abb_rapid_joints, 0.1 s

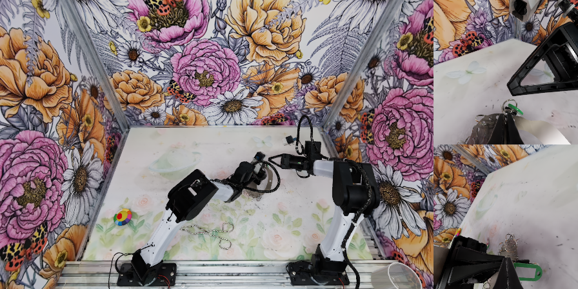R joints -6 115 62 5 -64 7, 439 -195 97, 39 86 -33, 48 -50 -73, 0. L joints -48 135 78 44 -3 -1, 424 -155 76, 69 -68 -24, -70 -71 0, 4. Camera -138 58 886, 65 0 -76, 0 -100 0
T_ROB_R: MoveAbsJ [-5.6,114.6,62.2,4.8,-63.6,7.1], vmax, fine, tool0;
T_ROB_R: g_MoveTo 0.0;
T_ROB_L: MoveAbsJ [-48.0,135.1,77.7,43.8,-2.8,-1.3], vmax, fine, tool0;
T_ROB_L: g_MoveTo 3.8;

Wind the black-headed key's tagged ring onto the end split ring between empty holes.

T_ROB_R: MoveAbsJ [-6.8,116.8,58.0,17.1,-68.5,22.5], vmax, fine, tool0;
T_ROB_L: MoveAbsJ [-48.0,135.9,75.9,51.1,-2.3,-1.4], vmax, fine, tool0;
T_ROB_L: g_MoveTo 0.0;
